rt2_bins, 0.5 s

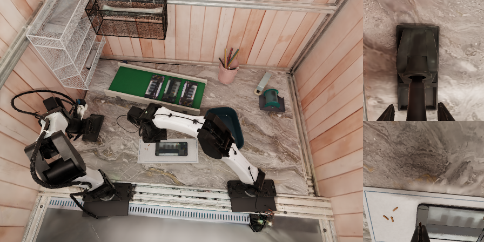R 217 104 51, 1 3 -100, 5 -100 -3, 1. L 277 428 74, 32 -5 -95, -14 -99 1, 48. Camera -151 0 942, 46 -2 -89, -3 -100 0

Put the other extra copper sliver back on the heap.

0 107 150 125 129 127 129 255 128 128 128 128 128 128 125
